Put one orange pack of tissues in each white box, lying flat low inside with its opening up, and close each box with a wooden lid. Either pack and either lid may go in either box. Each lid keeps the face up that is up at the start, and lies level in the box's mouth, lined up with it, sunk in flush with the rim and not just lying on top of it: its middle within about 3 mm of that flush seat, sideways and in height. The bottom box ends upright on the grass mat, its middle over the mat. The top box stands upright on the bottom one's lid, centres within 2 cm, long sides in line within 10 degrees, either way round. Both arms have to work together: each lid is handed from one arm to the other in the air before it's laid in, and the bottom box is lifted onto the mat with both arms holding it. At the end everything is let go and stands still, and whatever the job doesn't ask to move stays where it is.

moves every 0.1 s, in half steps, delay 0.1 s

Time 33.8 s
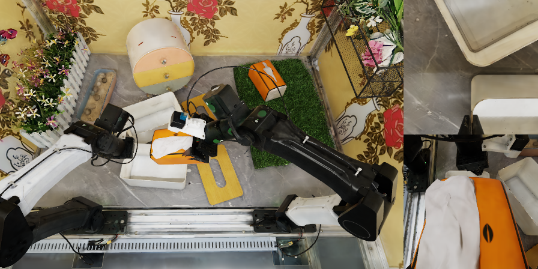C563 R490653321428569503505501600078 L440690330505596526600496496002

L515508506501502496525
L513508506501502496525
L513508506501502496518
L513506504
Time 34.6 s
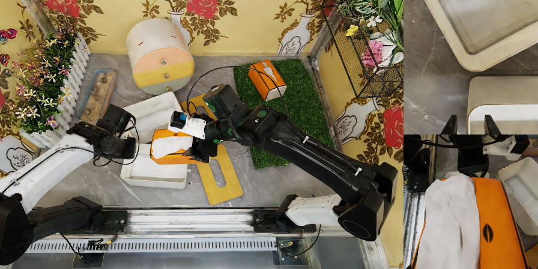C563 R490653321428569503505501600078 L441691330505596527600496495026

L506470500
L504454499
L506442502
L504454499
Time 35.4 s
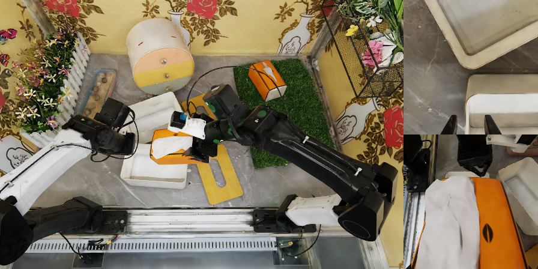C563 R490653321428569503505501600078 L442685331505596526600496495026

L502462494
L502462494
L502464494
L501468496
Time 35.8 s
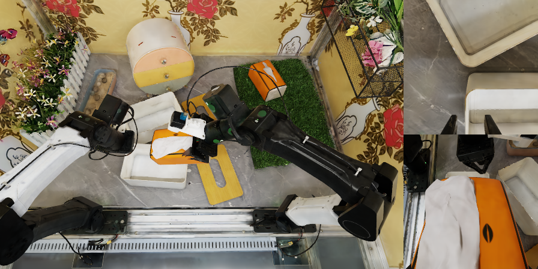C563 R490653321428569503505501600078 L442682331505596526600496495026

L501470496
L503474497
L503476497
L503480497
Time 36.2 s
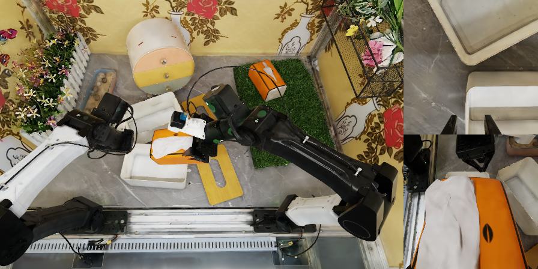C563 R490653321428569503505501600078 L442680331505596526600496495026

L502480499
L502480499
L502480499
L502482499
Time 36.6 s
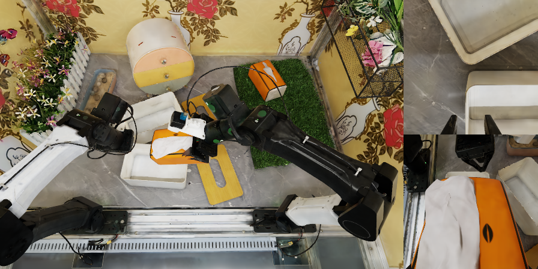C563 R490653321428569503505501600078 L442679331506596526600495495026

L502488499
L501496498
hold
hold
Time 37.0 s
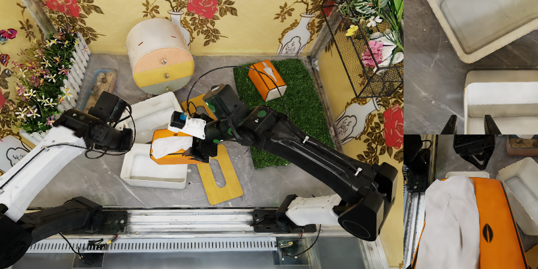C563 R490653321428569503505501600078 L442678330507596527600494495026

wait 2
L487500501
L477498500504500501500
R498500501 L450496494508500502500
R494500500 L429496488511500505500
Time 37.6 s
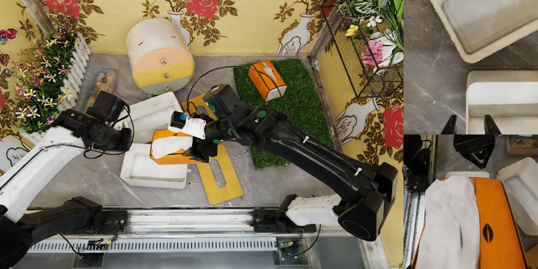C563 R490653321428569503505501600078 L441677331507596527600494495026

R477502500 L412502479510502509500
R461504499501502498490 L411508477507504510500
R463502500 L437514480504508509500
R447504497 L451516482502510509500
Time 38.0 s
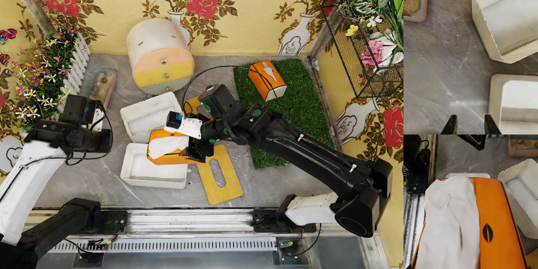C563 R487654321429570502504501600078 L426674329503593537600497501026

R434504500501504498490 L456514485500512506500
R417508499 L464514488501510504500
R412514502 L478514490499508504500
R430532503501508498490 L496516491498510501500
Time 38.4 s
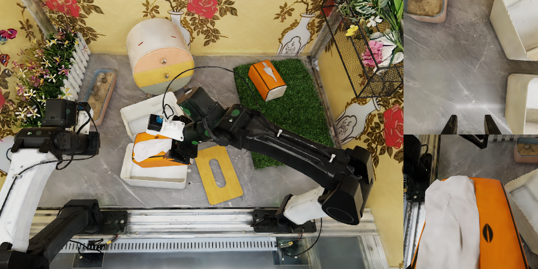C563 R476655319430571501502501600078 L419673328500592539600500500026

R443544504502508499490 L502518494496508501500
R465562507502508499490 L502518494496506499500
R479574509502506499490 L502518494
R494590507502506499490 L500518494
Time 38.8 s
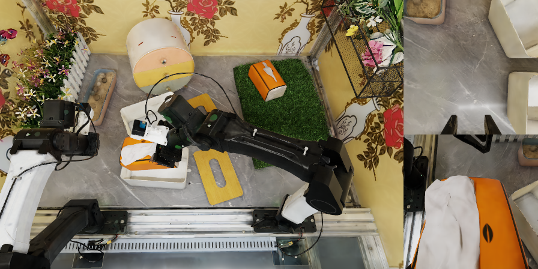C563 R467662319430572501503501600078 L419673328501592539600500497026

R499600504 L499512496
R499598504 L499506502
R495592503
R493580502
